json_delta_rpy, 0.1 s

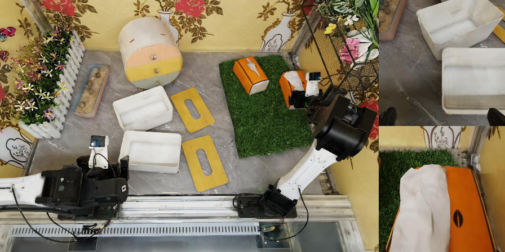R 464 -506 69, 88 7 -47, 8 -100 0, 78. L 135 211 165, 77 -7 -63, -8 -100 1, 94. Camera -103 -20 846, 46 -2 -89, -1 -100 2

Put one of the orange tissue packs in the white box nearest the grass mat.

{"right": {"position": {"x": -14.1, "y": 4.8, "z": 0.7}, "grip": 0.61}}
